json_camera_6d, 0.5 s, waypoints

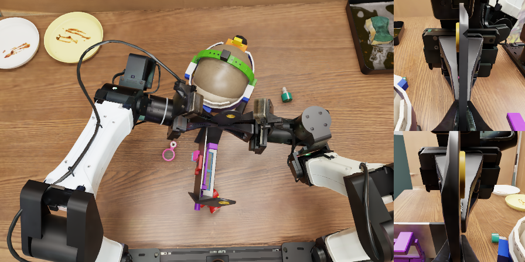R 59 -13 727, -99 -10 2, 10 -93 35, 5. L 32 -21 715, 96 19 22, -11 93 -35, 5. Camera 888, -3 -33 -94
{"right": {"position": [0.059, -0.013, 0.727], "rotation": [0.017, -0.345, -0.938, 0.105, -0.933, 0.345], "gripper": 0.005}, "left": {"position": [0.032, -0.021, 0.715], "rotation": [0.270, -0.312, -0.911, -0.105, 0.931, -0.350], "gripper": 0.005}}

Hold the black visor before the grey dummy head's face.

{"right": {"position": [0.060, -0.013, 0.728], "rotation": [0.017, -0.345, -0.938, 0.106, -0.933, 0.345], "gripper": 0.019}, "left": {"position": [0.033, -0.024, 0.714], "rotation": [0.267, -0.306, -0.914, -0.103, 0.934, -0.342], "gripper": 0.000}}
